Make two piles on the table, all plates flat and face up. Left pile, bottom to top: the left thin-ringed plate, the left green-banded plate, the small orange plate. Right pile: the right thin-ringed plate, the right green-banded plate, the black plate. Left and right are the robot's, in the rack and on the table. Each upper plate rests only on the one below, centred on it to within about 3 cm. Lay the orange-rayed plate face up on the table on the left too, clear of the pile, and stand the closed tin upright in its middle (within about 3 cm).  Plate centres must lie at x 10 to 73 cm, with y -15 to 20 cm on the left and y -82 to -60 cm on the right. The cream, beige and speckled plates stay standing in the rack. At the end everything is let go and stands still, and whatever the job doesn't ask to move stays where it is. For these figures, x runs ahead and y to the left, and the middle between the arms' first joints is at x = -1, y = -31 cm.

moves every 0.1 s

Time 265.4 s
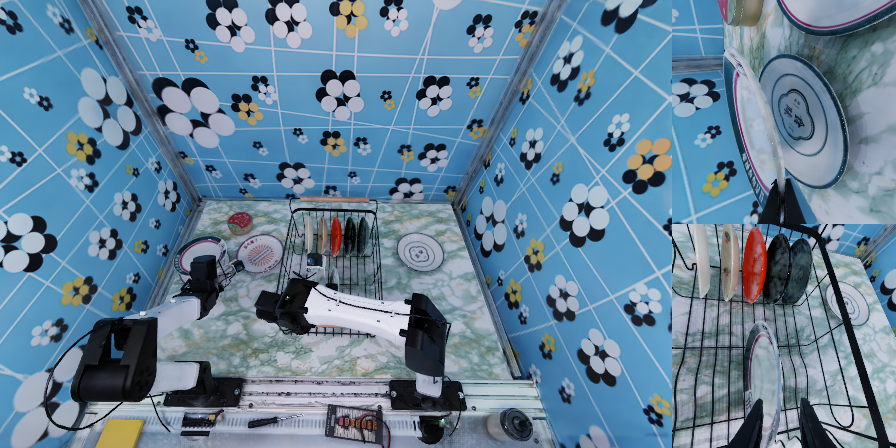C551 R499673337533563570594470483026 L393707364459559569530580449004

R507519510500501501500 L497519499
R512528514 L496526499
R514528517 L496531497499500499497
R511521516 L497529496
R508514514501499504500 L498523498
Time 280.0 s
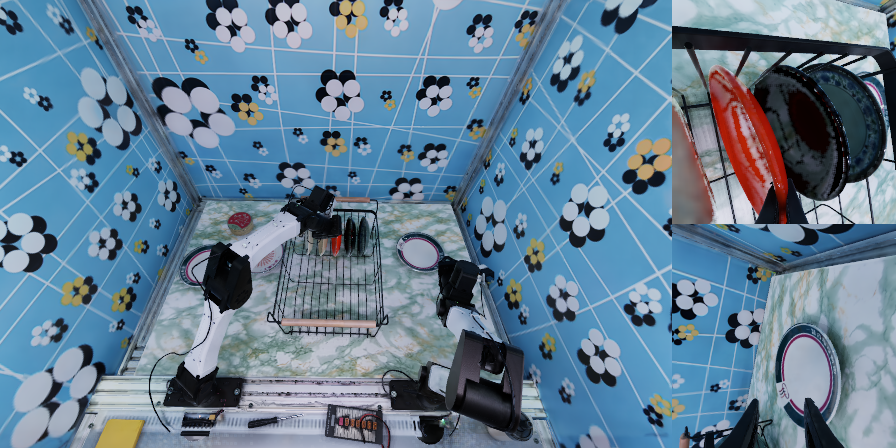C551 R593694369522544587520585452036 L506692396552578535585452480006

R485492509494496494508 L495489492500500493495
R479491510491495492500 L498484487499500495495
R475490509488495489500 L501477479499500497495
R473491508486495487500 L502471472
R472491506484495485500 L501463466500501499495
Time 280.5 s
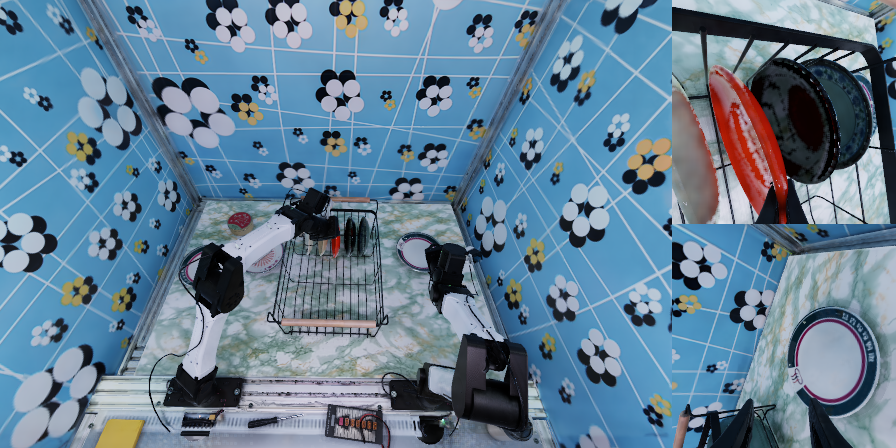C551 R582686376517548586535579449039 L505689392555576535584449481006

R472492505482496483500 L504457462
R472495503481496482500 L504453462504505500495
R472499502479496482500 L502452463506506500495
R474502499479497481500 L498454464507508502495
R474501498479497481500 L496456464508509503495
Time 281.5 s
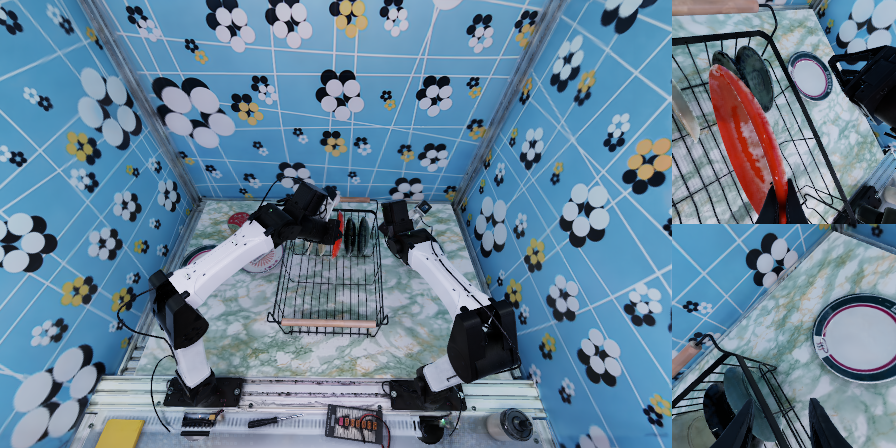C551 R550671387521566572572539443039 L504655365559571538578460452006

R476504492481496476500 L449458472523517518495
R476506492481495476500 L435469479524516522495
R476506491481495475500 L426480484524515525495
R477509490482495474500 L417495494521513528495
R477511489482495474500 L415505499519512530495
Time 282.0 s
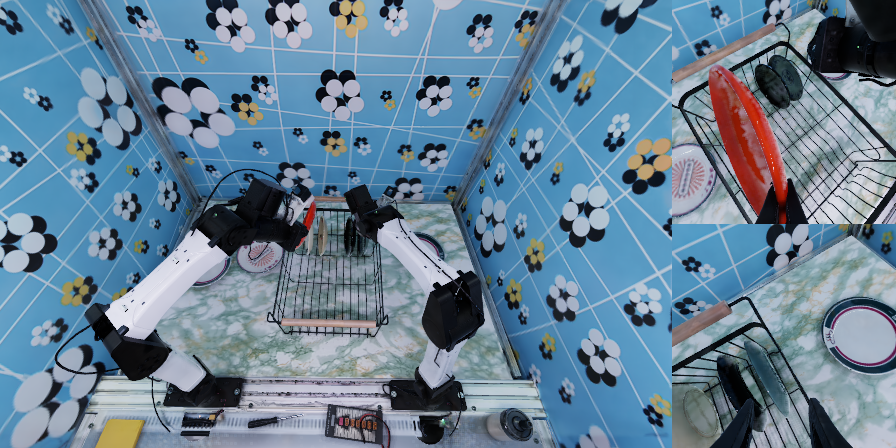C551 R533669390528572564585513449039 L478644359550572549574494433006

R478515489483494473500 L417515501516511531495
R479516489483494473500 L420522501514511531495
R481518489484494473500 L422527502512511531495
R482518489485494473500 L424528503512511530495
R487519488486495474500 L426530505511511529495
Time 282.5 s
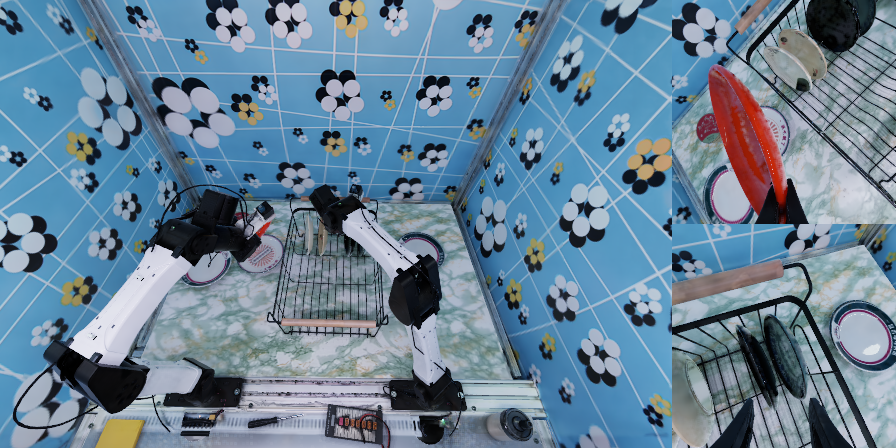C551 R518674392536574557590487459039 L445656360526579556565528429006

R491519488487495475500 L429530508511511529495
R496517488488496477500 L431529511511511528495
R499515489490496479500 L433530513511511528495
R502512489492497481500 L434532513511510527495
R503510489493497482500 L434532514511510527495
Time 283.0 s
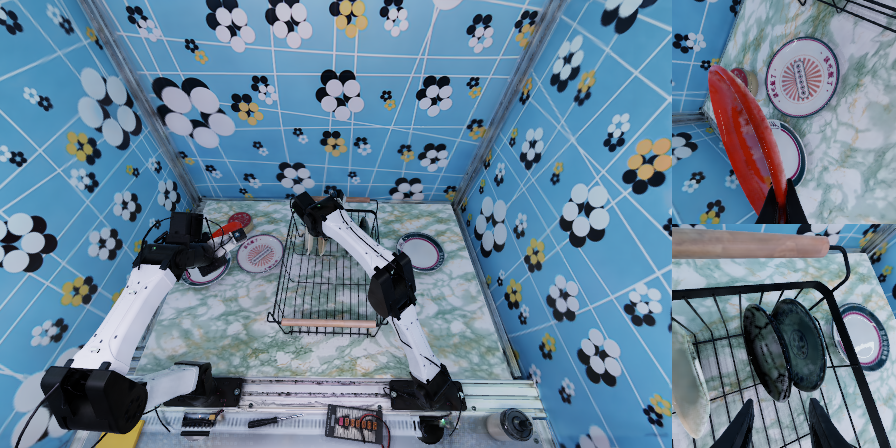C551 R511679391543573553590469469039 L414674360504581558548550428006

R506507490495499485500 L436534514510510527495
R509504491496500487500 L438535516510509527495
R511503492497501489500 L446537516510509525495
R511503493497501490500 L452539517510509524495
R510503493497501490500 L466536518509508518495
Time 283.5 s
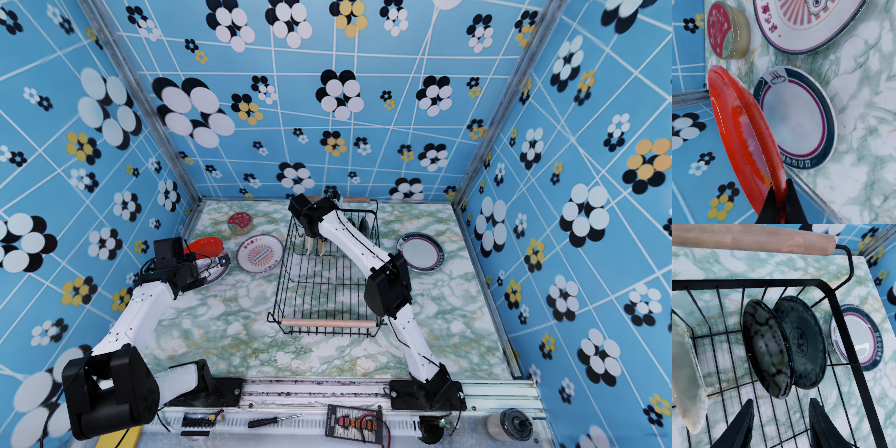C551 R510679391546572552589465471039 L392695360486578561528562427006

R510504493497501490500 L477533518509506514495
R509504494498501492500 L488524517509505509495
R506503495499501494500 L493517516509503506495
R504501497500501497500 L494506514508502504495
R502501498 L495499512507501503495
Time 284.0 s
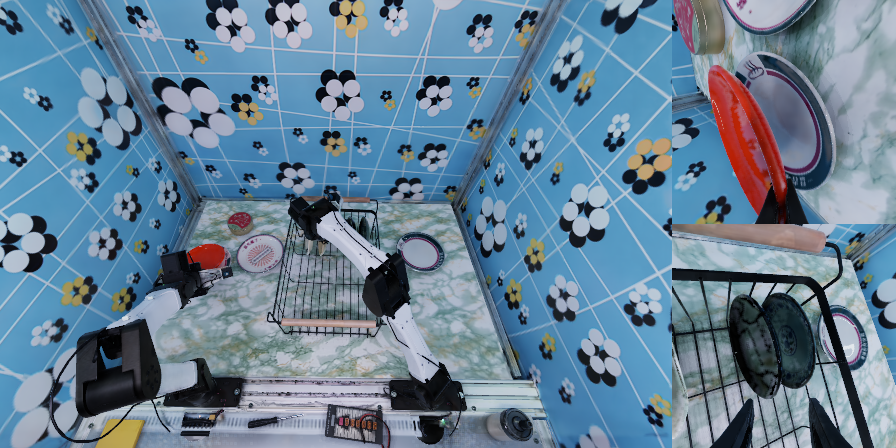C551 R512679389551570550586458471039 L388707362483575564519567428006

R501502499 L496495510506500502495
R500502499 L497496507504500501495
L498499504
L498501503
L498501502
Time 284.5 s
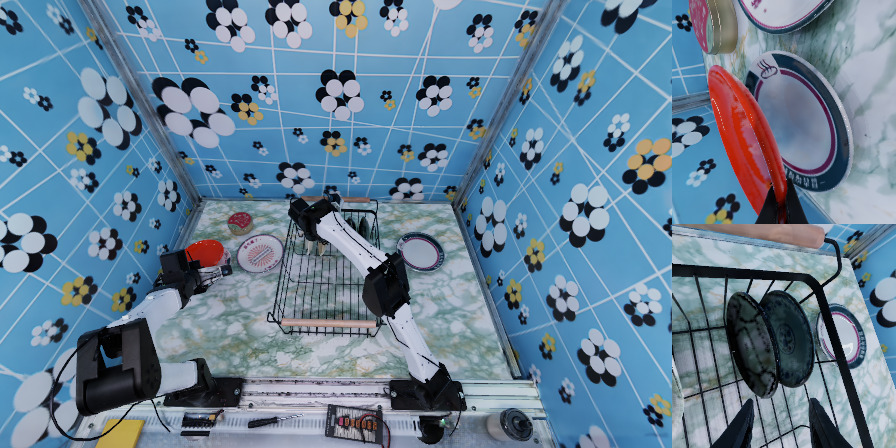C551 R513680389552569550585457470039 L387705364482572567518570431006

L499501501
hold
hold
hold
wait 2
R504508506 L500512500
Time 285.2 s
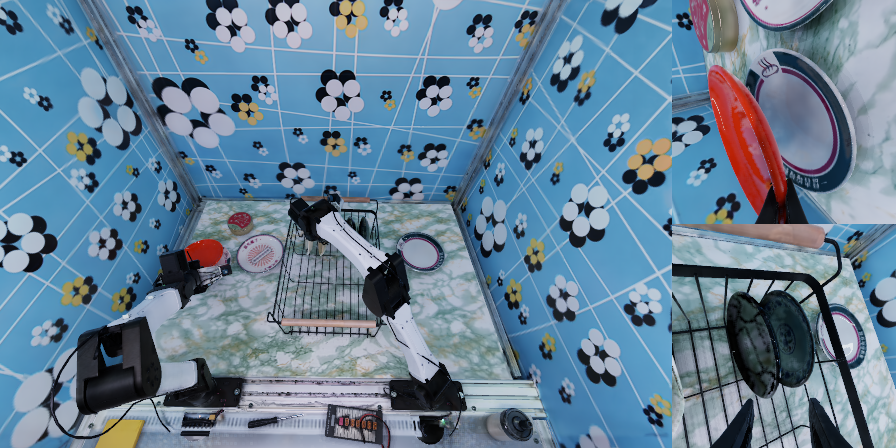C551 R513680389552569550585457470039 L387706364481571567518570431006

R508516511 L499522499
R512519514 L497530498500501500495
R514512517 L497528500
R514504518503499504500 L496519505503502502495
R511499517504499505500 L496512508505502502495
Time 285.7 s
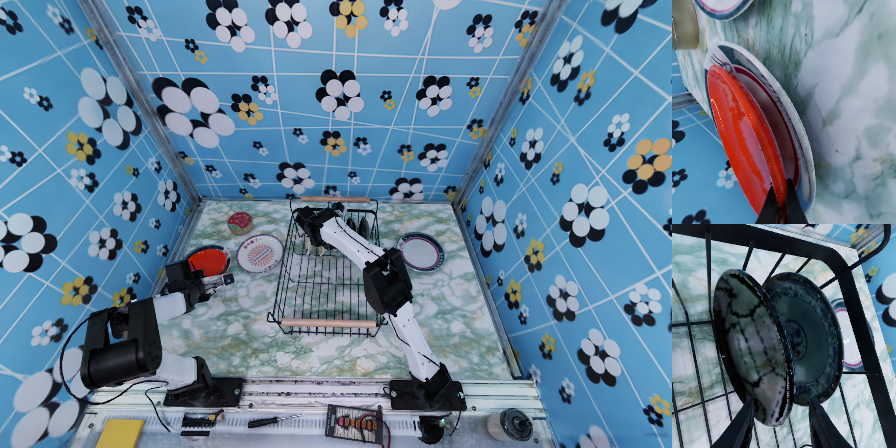C551 R517693392555569546583452472039 L386718363482573566518568429006

R506494516505498505500 L498507506504501502495
R503493514505498505500 L500504502
R501490510504499505487 L500500502500501500514
R501486507503499505487 L500498503499501500512
R501484506503499505472 L503493495499501500510
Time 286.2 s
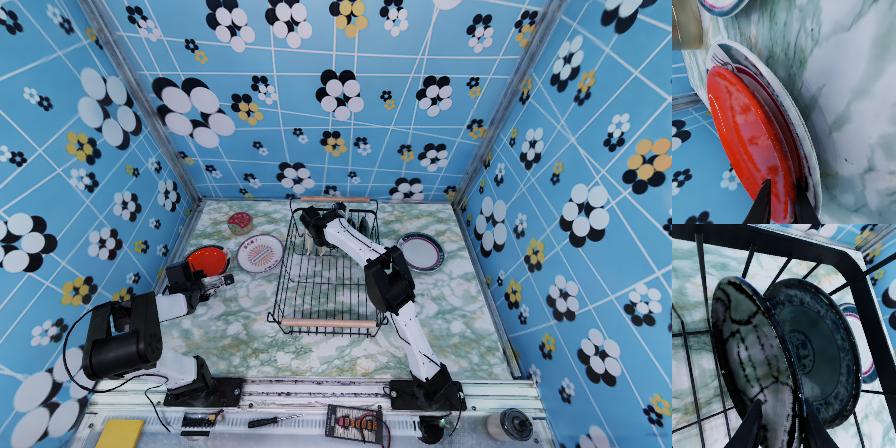C551 R519696395554569548584453472022 L385719364481571568517571431017

R501485505503499504479 L505488486
R501485504502500504490 L507483477
R504487502 L509484469
R504488502501500499500 L510488475496499494540
R501488501501500496500 L511492483493499490540
